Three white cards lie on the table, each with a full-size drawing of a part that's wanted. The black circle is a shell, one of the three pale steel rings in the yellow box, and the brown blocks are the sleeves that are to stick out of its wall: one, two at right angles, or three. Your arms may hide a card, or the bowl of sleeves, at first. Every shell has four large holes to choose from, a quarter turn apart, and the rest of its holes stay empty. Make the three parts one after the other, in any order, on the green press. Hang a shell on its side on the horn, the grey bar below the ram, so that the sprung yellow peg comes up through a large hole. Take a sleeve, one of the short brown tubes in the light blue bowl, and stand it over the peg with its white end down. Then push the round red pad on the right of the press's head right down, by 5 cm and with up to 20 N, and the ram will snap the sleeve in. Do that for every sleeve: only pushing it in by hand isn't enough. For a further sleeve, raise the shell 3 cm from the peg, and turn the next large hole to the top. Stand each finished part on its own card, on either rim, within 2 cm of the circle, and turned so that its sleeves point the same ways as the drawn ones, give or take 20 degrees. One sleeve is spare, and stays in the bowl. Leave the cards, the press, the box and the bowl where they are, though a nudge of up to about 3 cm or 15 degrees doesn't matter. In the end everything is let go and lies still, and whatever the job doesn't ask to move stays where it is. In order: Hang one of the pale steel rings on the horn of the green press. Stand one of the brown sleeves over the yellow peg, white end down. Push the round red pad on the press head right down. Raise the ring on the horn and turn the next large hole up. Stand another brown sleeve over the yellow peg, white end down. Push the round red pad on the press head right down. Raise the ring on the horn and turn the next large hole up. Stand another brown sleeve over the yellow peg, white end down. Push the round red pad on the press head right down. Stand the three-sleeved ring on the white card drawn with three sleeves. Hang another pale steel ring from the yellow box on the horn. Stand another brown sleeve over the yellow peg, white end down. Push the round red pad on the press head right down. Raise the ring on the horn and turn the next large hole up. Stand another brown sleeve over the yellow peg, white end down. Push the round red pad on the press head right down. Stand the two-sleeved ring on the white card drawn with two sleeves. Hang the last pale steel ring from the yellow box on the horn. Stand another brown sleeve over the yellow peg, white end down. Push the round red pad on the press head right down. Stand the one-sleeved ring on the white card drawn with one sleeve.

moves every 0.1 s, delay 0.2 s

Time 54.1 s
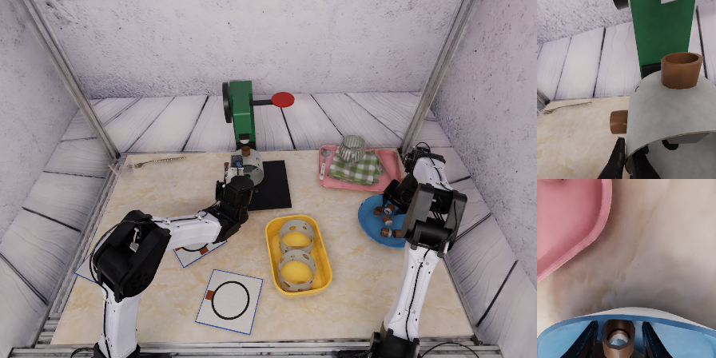C549 R599719395486598511574518435039 L468681403482517597597519515004

L497491500504499497496
L497491500504498497496
L497490500504498497496
L498490499504499497497
L497489500504499497496
L498490500504499497496
L498490499504499497496
L499490499504499497496
L498490499504499497496
L498493499503499497497
L499495499
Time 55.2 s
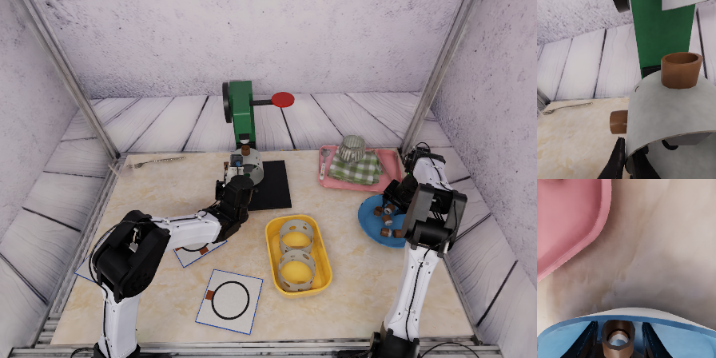C549 R599719395486598511574518435039 L468680403482516597597518515004

L499496499
L500496499
L500496499
L500497499
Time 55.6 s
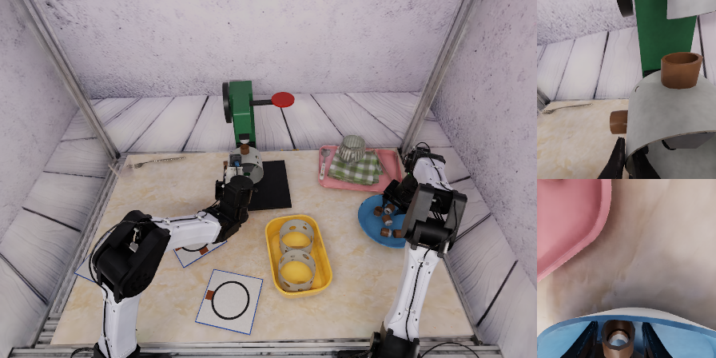C549 R599719395486598511574518435039 L468679403481515597597516516004

hold
hold
hold
hold
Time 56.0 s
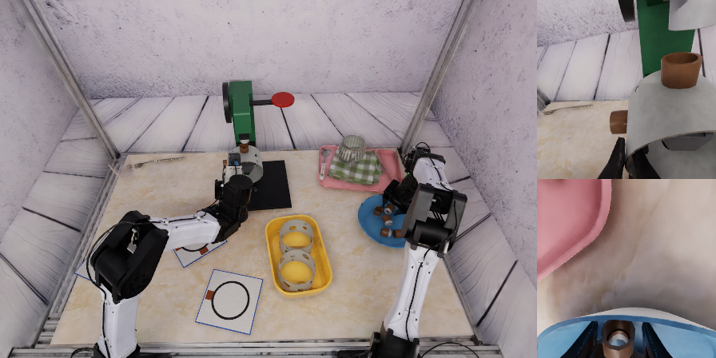C549 R599719395486598511574518435039 L468678403481514597597515517004

R500500500500500500472 L501503502504501486496
R500500500500500500472 L501504504508502471496
R500500500500500500484 L504509505512503455496
R500500500500500500485 L505512507514503446497
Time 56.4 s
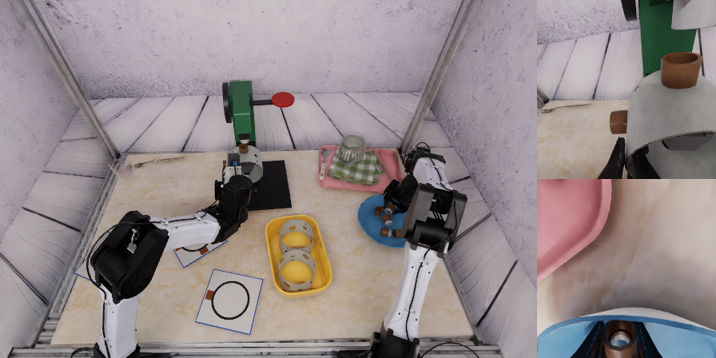C549 R599719395486598511574518435028 L468678403481514597598513517004

R500500500500500500485 L506515508514503441497
L509521509513503439496
R500476501502499500490 L515528508510504439496
R499452502505498500490 L520532507508504440496
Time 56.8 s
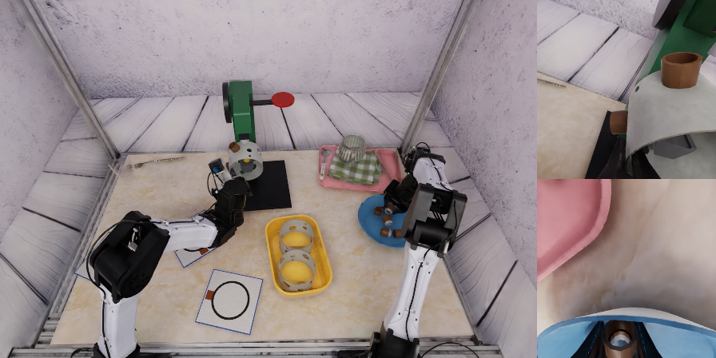C549 R599719395486598511574518435027 L469679403489511599590460515004

R495436509515491501490 L523524507508505441497
R491425515526484503490 L527517508508505443496
R471412515538474504490 L525519506506505452497
R455405515548468505490 L523521505503504460496
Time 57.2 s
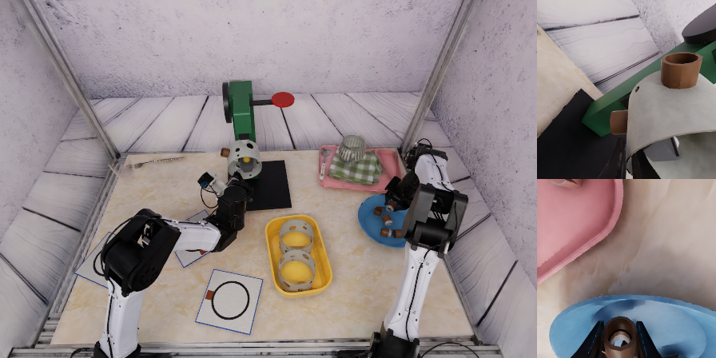C549 R599713396485598513576520438027 L473683404495508600552415510004

R443409514553464505490 L517519504501504474497
R436414516557462505490 L513518505500503485497
R431423516557461504490 L510515505499503493497
R431428514558462505490 L507514506499502498496
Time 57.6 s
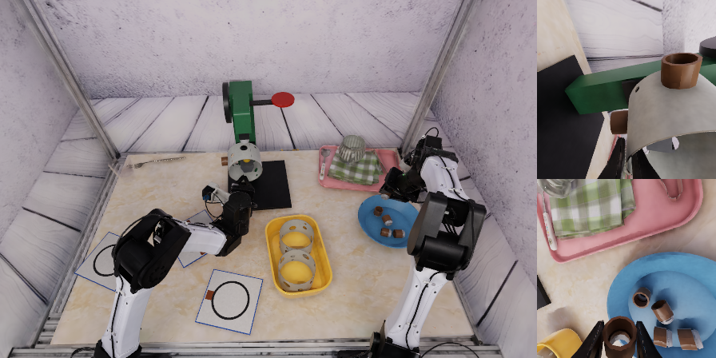C549 R587693394473587540586541470027 L478686403499507600517402507004

R431429512558463505490 L507516506500502499496
R430427509559463505490 L507519506502502499497
R430427507559464505490 L507526506
R430428504558466505490 L507530506500502502497
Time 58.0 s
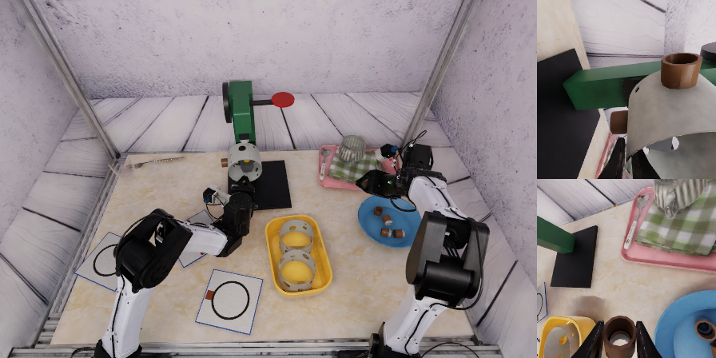C549 R566683395451563560585549519027 L478686403500506600511401506004

R430440503552468506490 L506532505498502503497
R430450504547471507490 L506531505497502504496
R427448506546472507490 L506524504497502503497
R425449506544474507490 L506518504498502503497
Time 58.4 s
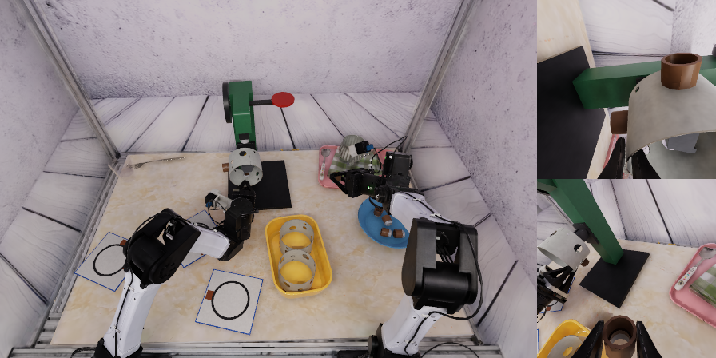C549 R544675398429534562570536561027 L479692404500506600510401506004

R426454506540477507490 L505515504498502503496
R429455508537480506490 L505516504498502503496
R442458513529487505490 L505516504498502503497
R453465514521493504490 L505516504498502503496
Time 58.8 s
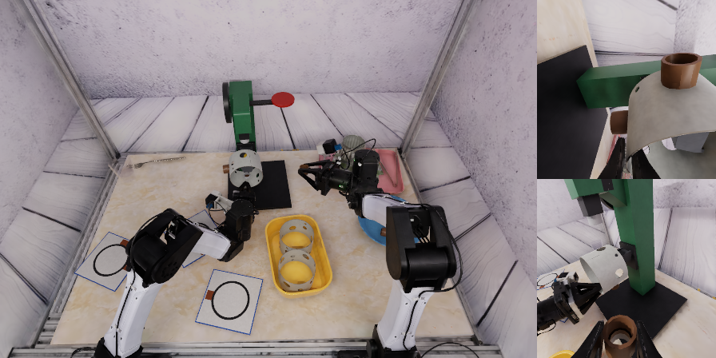C549 R520671401413513548550516585027 L479694404500506600510401506004

R468473509514497503490 L504515503498502504497
R477480506509499503490 L502514501497502504496
R489483505507500502490 L501511500497501504497
R496481505507501502490 L500507500498500503496
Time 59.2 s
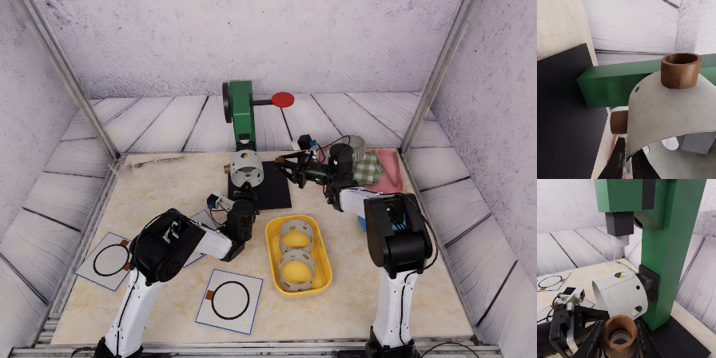C549 R504668405408505539539505592027 L480695405501506600510401506004

R499478505507501502490
R500478505507501502490
R500478504507501503490
R500478504507501502490
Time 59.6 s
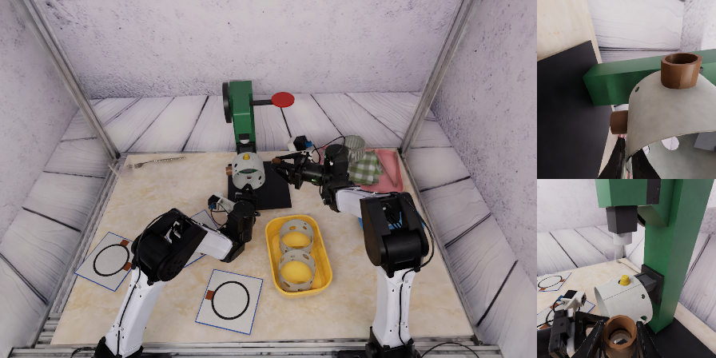C549 R502669405408506539539505592027 L480697404502507600512401507004

R500481503507501502490
R500485502505500502490
R500490500504500501490
R500494499
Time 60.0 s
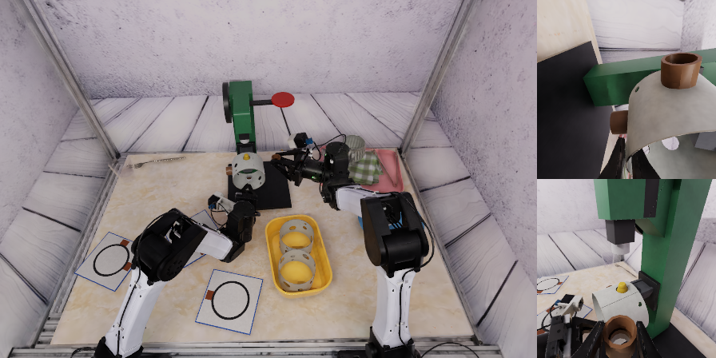C549 R502666406408503540540502592027 L480698405502507600513401507004

R500497499
R500497499
R500498499
R500498499
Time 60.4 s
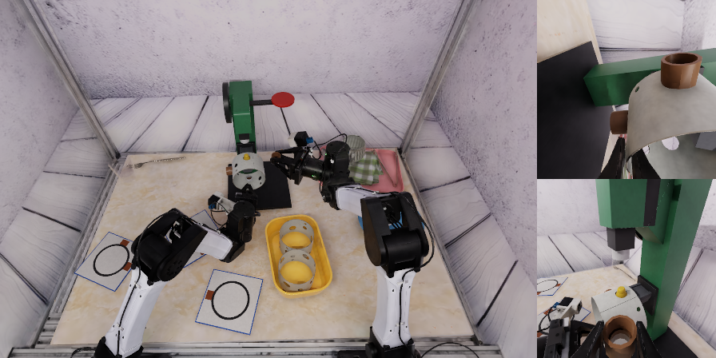C549 R502664406408501540540500592027 L480698405502508600513401507004

R500498499
R500498499
hold
R500498499
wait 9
R489505506498501500490 L500500500500500500524
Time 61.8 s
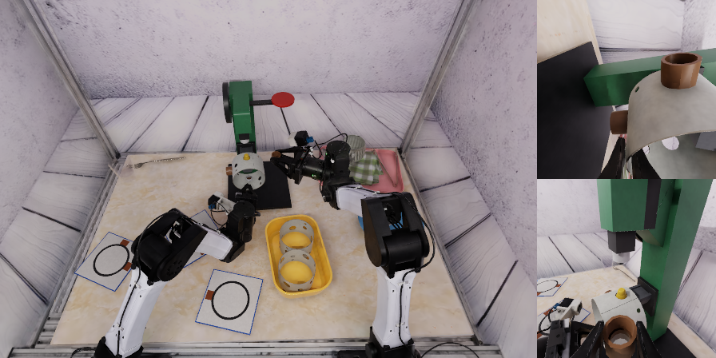C549 R502663406408501540540500592027 L480698405501508600513401507004

R478508513497502499490 L500500500500500500524
R465509518497502499490 L500500500500500500518
R458516521496502499490
R463527521493502498490 L496498484499499500500
R470531519492502498490 L492496469498498500500
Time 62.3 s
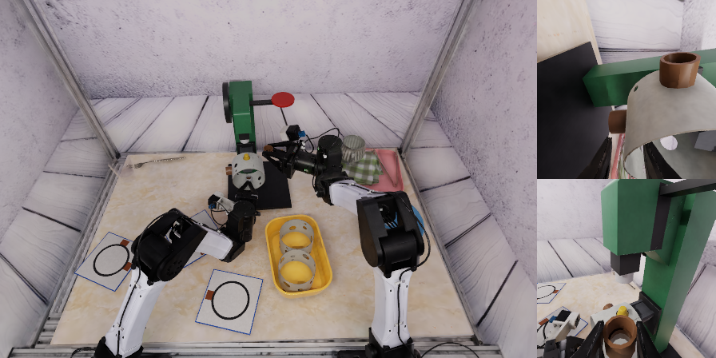C549 R494658408408499539539496592027 L480697405501507600513401507027

R478528518493502498490 L495495466499499500500
R481524517495502499490 L504488473502501498500
R484522515495502499490 L505486487503501497500
R485522512495501499490 L500492493
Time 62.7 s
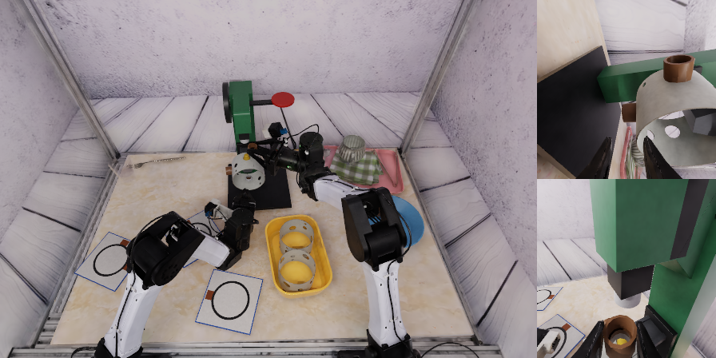C549 R484660412408500539539497592027 L479699397500510599516402510028

R489524510495501499490 L495494496
R491525509495501499490 L494494497
R495530508495501499490 L495494497
R497533507496501499490 L495494497
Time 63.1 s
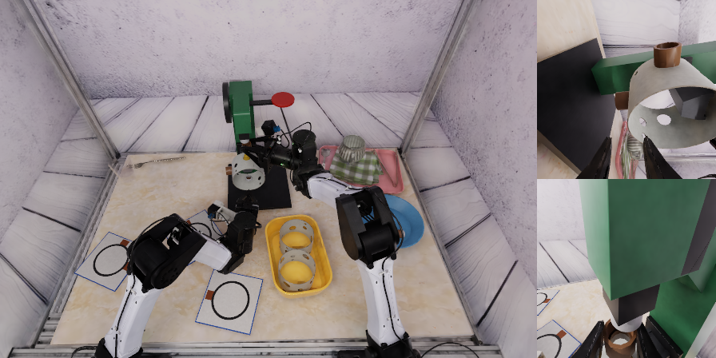C549 R480660414408499539539497592027 L481698395502509600515401508028

R498530506496500499490 L496494498
R498527505497500499490 L497496499
R498525505497500499490 L498499500
R498523505497500499490 L498501500
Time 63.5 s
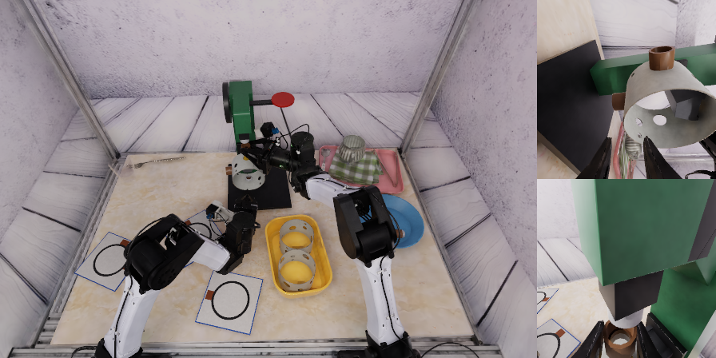C549 R479662415408500539539498592027 L480696394502508600513401508028

R498523505497500499490 L498502501
R498523505497500499490 L499502501
R499520504
R500511502
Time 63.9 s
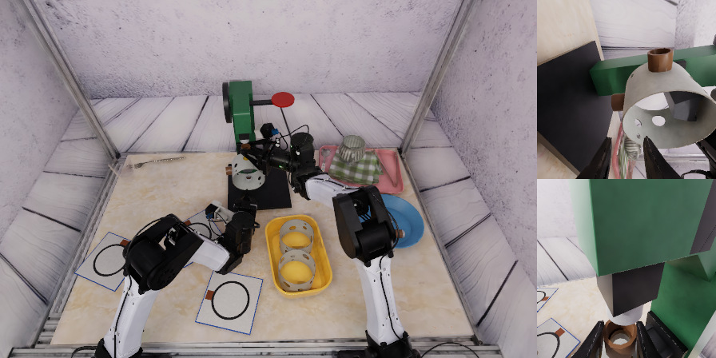C549 R479664415408500539539498592027 L480696394502508600513401508028

hold
hold
hold
hold
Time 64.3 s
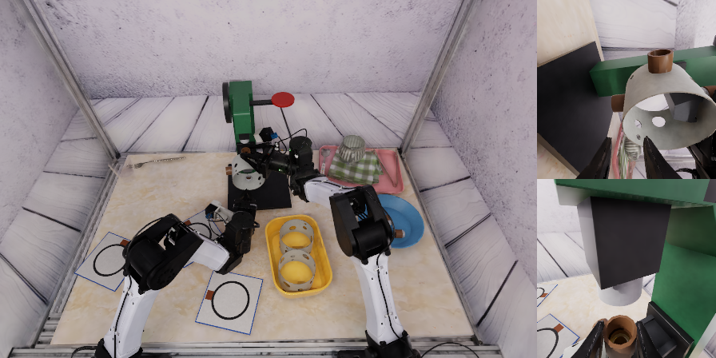C549 R479668416408502539539499592027 L480696395502508600513401508028

R500500500500500500522
R500500500500500500522
R500500500500500500516
hold
hold
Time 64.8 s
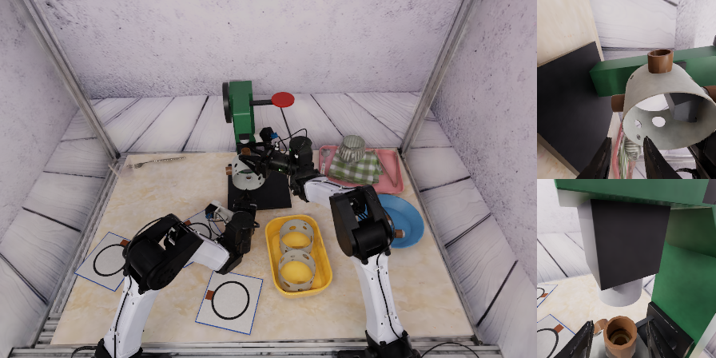C549 R479668416408501539539499592047 L480696395502508600513401508028

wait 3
R513484493502499501500 L506491500500499514500
R525468486505498502500 L513482500501498529500
R537463479503501501500 L520476498501498547509
R546454476503504501500 L524473494500499559509
R548444473501510500460 L522489493497499568505
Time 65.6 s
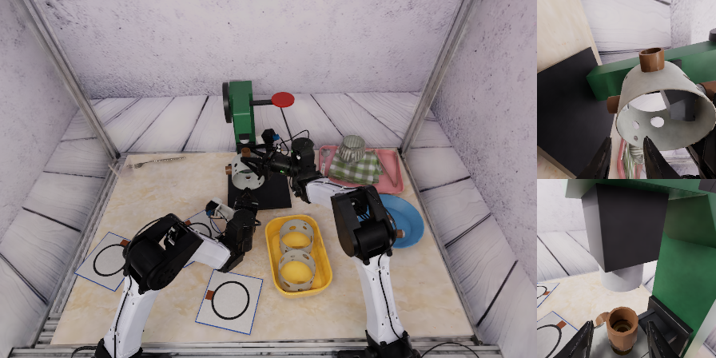C549 R482669414408503539539501592047 L481694396499506600526404506030

R546445470498513499460 L518501495496499574500
R540442472495516498480 L515500497497498571500
R536440477494519497500 L513500499498498568500
R528433486495520497500 L513503500498499555500
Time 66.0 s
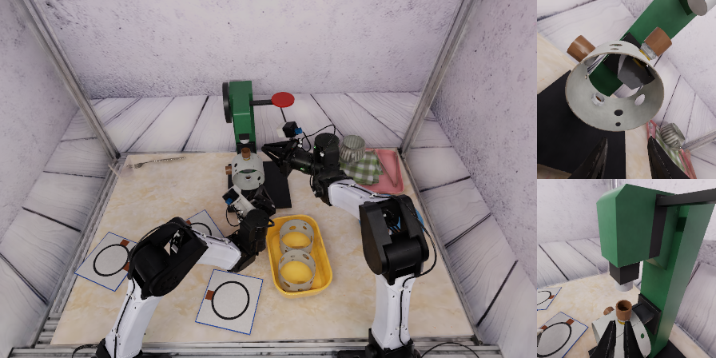C549 R496653405412501547547500588006 L489689393499501600575434502036

R523428493495521497500 L515502501498500543500
R514440516494519497500 L511498511499500527500
R508455532493517496500 L508495520499501517500
R508474545492514496500 L504497519498501510500
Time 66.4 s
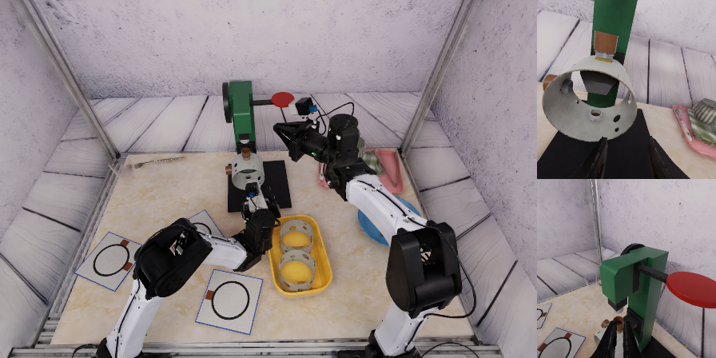C549 R504628401422501562562500578005 L493688394498498600597478501036

R509494556491512496500 L499501515498500507500
R510510557492508496500 L500509508497500506500
R512512554495504497500 L503512503497501505500
R512510542500501498500 L504512502497502504500
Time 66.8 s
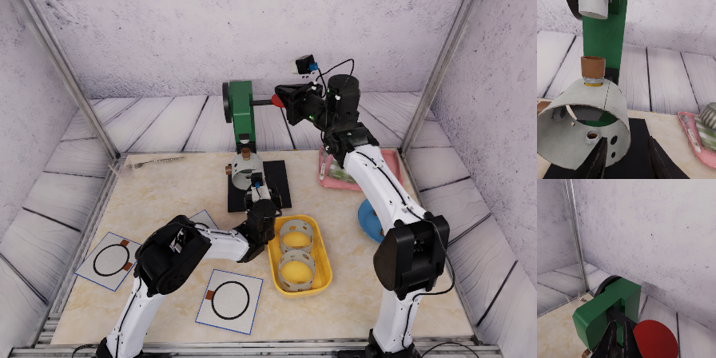C549 R505611414430500571571499570005 L493683399496496600599484503036

R510506531504498500500 L504512502497502504500
R501517509503489499500 L504512502497502504500
R493523495503482498500 L504512502497502504500
R491531482503470498500 L503510501498501503500
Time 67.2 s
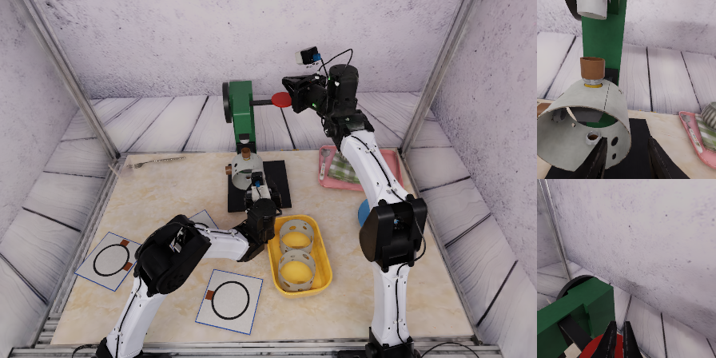C549 R510616429432502574574500568005 L493683399497496600599486503036

R491541476503461497500 L502506501
R495543478503458497500 L501502501
R497546479502458497500
R494558488492467497500
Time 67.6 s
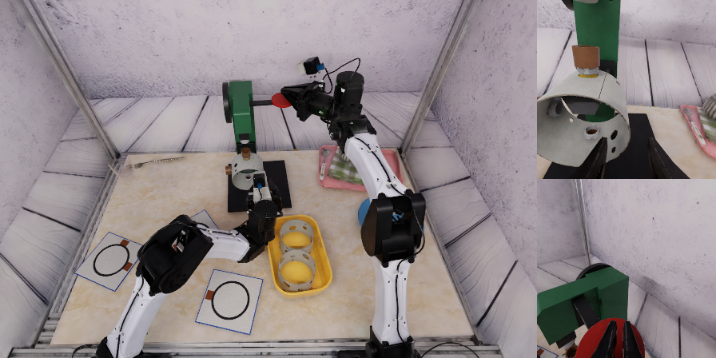C549 R509622427416500554554497584005 L493686399498498600599489502036

R491570494482475496500
R492585504473486495500
R494599511466495494500
R495607514462499493500
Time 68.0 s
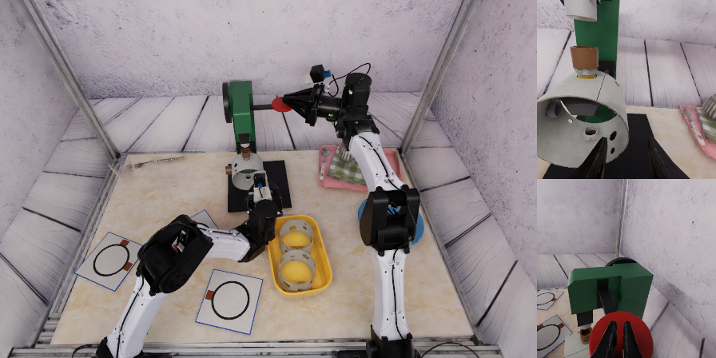C549 R509627425404498528528490595005 L494686399498498600599489502036

R495613514460500493500
R495616514460501493500
R495619515460503492500
R495618515460503492500
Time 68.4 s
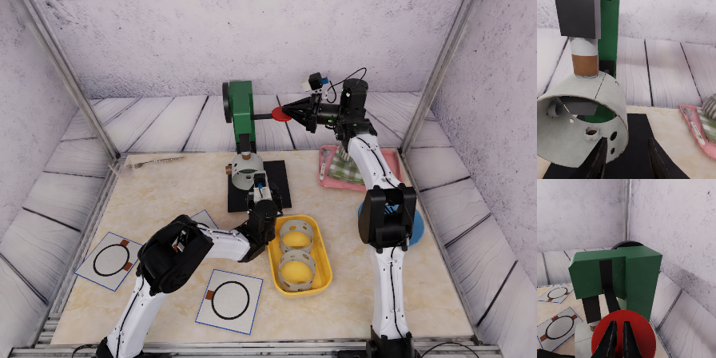C549 R509635425403502524524499597005 L494686399498498600599489502036

R495616515461504492500
R495616515460504492500
R495616515460504492500
R495616515460504492500
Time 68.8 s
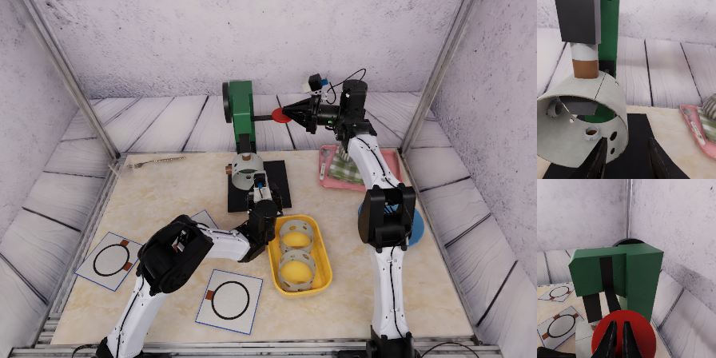C549 R509636425403502523523499597005 L494686399498498600599489502036

R495616515460504492500
R495616515461505492500
R496616515461505492500
R495616515461505492500
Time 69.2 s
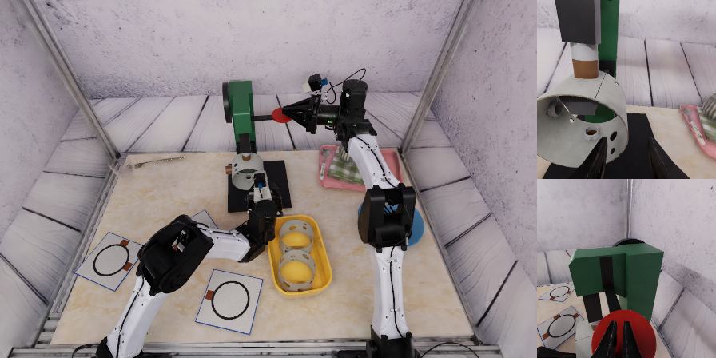C549 R509636425403502522522500597005 L494686399498498600599489502036

R495614515461505492500
R496579511472504495500
R496545507484503497500
R496520503492503498500
R497499500499502499500
R498483502502509501500
R500467505504516502500
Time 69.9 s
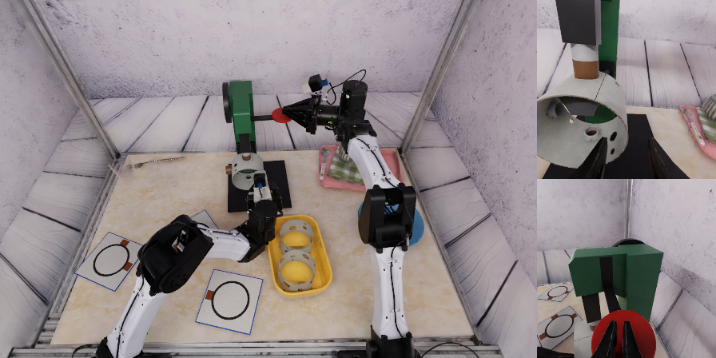C549 R509636425403502523523498597005 L494686400498498600599489502036

R503456510502531503500 L501502505499502501500
R506448514499542504500 L502504510499504502500
R508445509498545503500 L502504514499504502500
R510445506497544502500 L501504516499504503500
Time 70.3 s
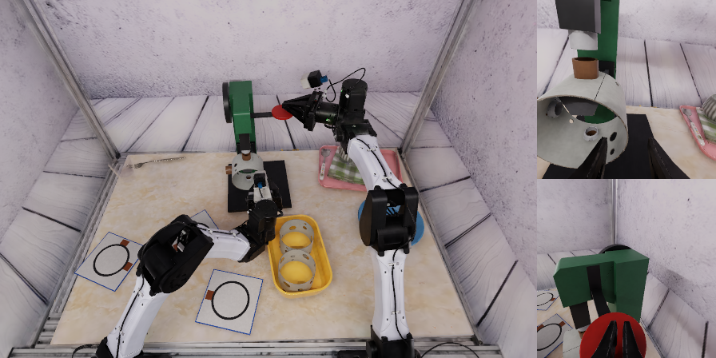C549 R509632427408501539539498592005 L494686400498498600599489501036

R521454494497534500500 L500501514500503502500
R531464484497525499500 L500499512500503502500
R548488468497519489500 L500499508
R560505456498517480500 L501500505
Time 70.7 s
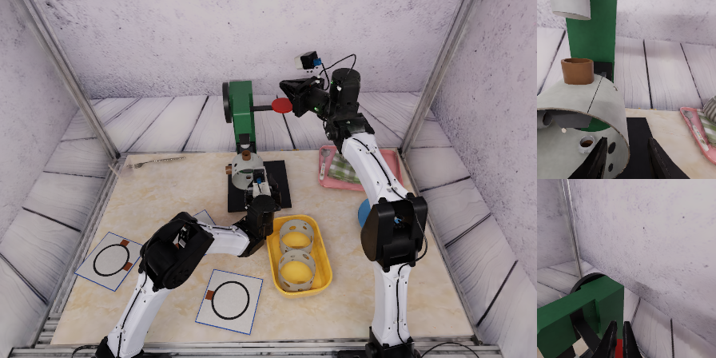C549 R509616426427499568568498573005 L493686405500497600599489499036

R568521449497516471500 L502501502
R569529448496514465500 L502502501
R567541450493511461500 L502502501
R565554453488509458500 L501502501
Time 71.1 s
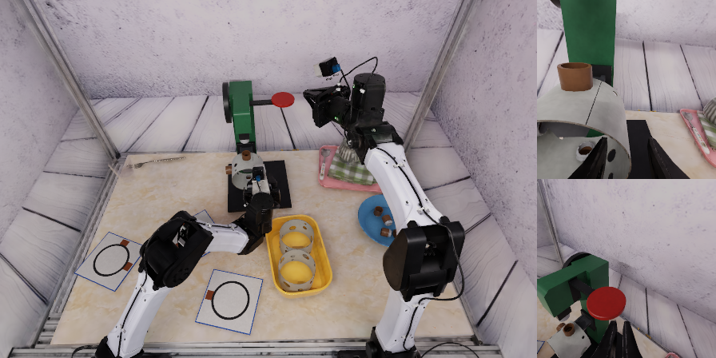C549 R526617413441514579579489561005 L493686406501497600599489498036

R564563454484506455500 L501502501
R563566453481503453500 L500502500
R562568457478497453535 L500502501
R561569461475493453535
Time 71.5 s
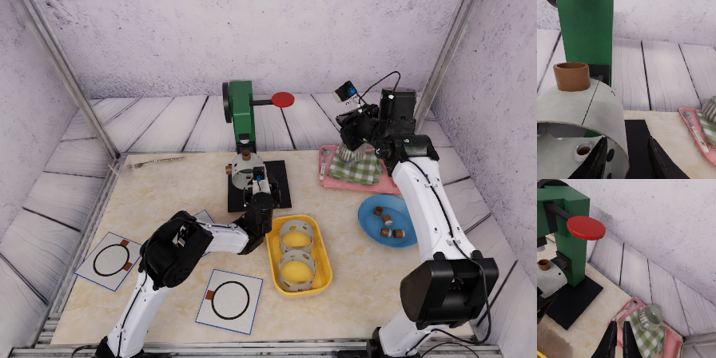C549 R545628400461541582577466554005 L494686406502497600599490497036

R559566462472488456519
R557563463471485459500
R555564464470481463500
R554564463469479467500
